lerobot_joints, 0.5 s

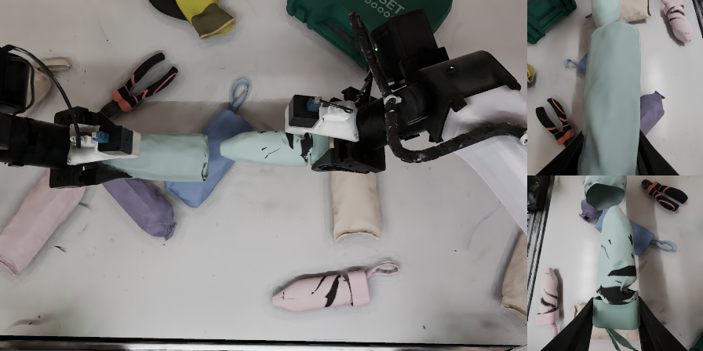R joints 19 109 85 -57 -36 -64, 332 -82 127, -8 60 -80, 99 -2 -11, 52. L joints 0 99 69 -57 38 90, 317 203 117, 6 -62 -78, -100 0 -8, 49. Camera 160 -4 737, 21 0 -98, 1 -100 0
{"right_j1.pos": 19.2, "right_j2.pos": 109.3, "right_j3.pos": 85.3, "right_j4.pos": -56.9, "right_j5.pos": -36.0, "right_j6.pos": -63.9, "right_grip.pos": 53, "left_j1.pos": -0.1, "left_j2.pos": 98.5, "left_j3.pos": 68.8, "left_j4.pos": -57.0, "left_j5.pos": 37.9, "left_j6.pos": 90.3, "left_grip.pos": 50}

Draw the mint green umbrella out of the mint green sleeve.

{"right_j1.pos": 17.4, "right_j2.pos": 106.2, "right_j3.pos": 84.5, "right_j4.pos": -60.3, "right_j5.pos": -38.6, "right_j6.pos": -67.1, "right_grip.pos": 11, "left_j1.pos": 0.0, "left_j2.pos": 98.5, "left_j3.pos": 68.7, "left_j4.pos": -56.4, "left_j5.pos": 37.9, "left_j6.pos": 90.3, "left_grip.pos": 8}
